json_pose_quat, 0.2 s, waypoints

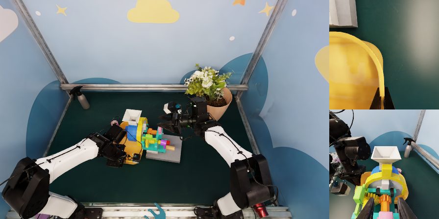R 339 -50 256, 16 96 -25, 99 -16 2, 37. L 234 135 67, 10 -23 -97, -98 15 -14, 5. Camera -117 -63 898, 63 0 -77, 0 -100 0
{"right": {"position": [0.339, -0.050, 0.256], "rotation": [0.391, -0.596, -0.518, -0.473], "gripper": 0.037}, "left": {"position": [0.234, 0.135, 0.067], "rotation": [0.036, 0.639, -0.758, 0.123], "gripper": 0.005}}

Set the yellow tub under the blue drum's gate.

{"right": {"position": [0.338, -0.050, 0.255], "rotation": [0.392, -0.595, -0.518, -0.472]}, "left": {"position": [0.231, 0.130, 0.063], "rotation": [0.061, 0.637, -0.758, 0.126], "gripper": 0.000}}
